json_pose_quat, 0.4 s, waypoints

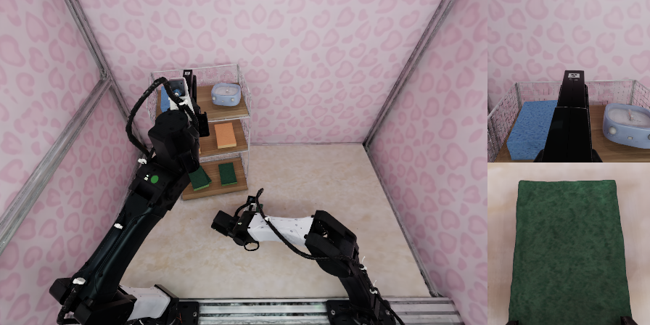R 288 37 44, 57 -15 -81, -24 -97 1, 57. L 379 198 537, 99 13 5, 13 -99 -1, 26. Camera -113 57 894, 64 0 -77, -1 -100 -1
{"right": {"position": [0.288, 0.037, 0.044], "rotation": [0.042, 0.943, -0.114, 0.309], "gripper": 0.057}, "left": {"position": [0.379, 0.198, 0.537], "rotation": [0.050, -0.690, -0.040, -0.721], "gripper": 0.026}}

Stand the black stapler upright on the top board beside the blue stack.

{"right": {"position": [0.395, 0.106, 0.056], "rotation": [-0.006, 0.926, 0.017, 0.377], "gripper": 0.017}, "left": {"position": [0.464, 0.188, 0.506], "rotation": [0.069, -0.777, -0.085, -0.620], "gripper": 0.000}}
